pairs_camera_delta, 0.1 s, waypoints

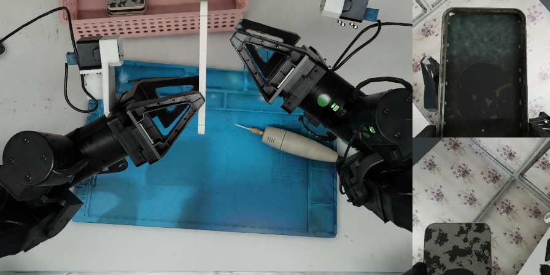R 44 -116 585, -81 -58 -13, 10 -34 94, 86. L -15 -50 590, 87 -46 -17, 1 36 -93, 70. Camera 859, 0 -32 -95

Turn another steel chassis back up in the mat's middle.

R: position x=-23 y=+18 z=-7 rotation rx=+0.5 ry=-0.6 rz=-2.6 grip=+1 | L: position x=-1 y=+1 z=+0 rotation rx=-0.3 ry=-0.2 rz=+0.0 grip=-41
